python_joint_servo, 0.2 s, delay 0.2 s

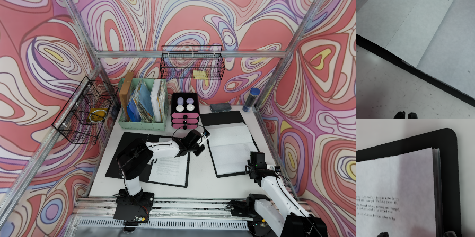R joints 1 53 18 -24 20 82, 218 -358 35, 50 -33 -80, -87 -13 -48, 43. L joints -48 101 59 -1 2 2, 307 -52 83, 46 -56 -69, -78 -63 0, 2. Camera -143 38 891, 63 8 -77, 9 -100 -2
right.servo_j([0.009, 0.923, 0.317, -0.415, 0.352, 1.436])
right.gripper.move(0.043)
left.servo_j([-0.838, 1.771, 1.027, -0.011, 0.036, 0.037])
left.gripper.move(0.002)

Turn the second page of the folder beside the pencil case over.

right.servo_j([0.155, 0.940, 0.334, -0.430, 0.377, 1.476])
right.gripper.move(0.044)
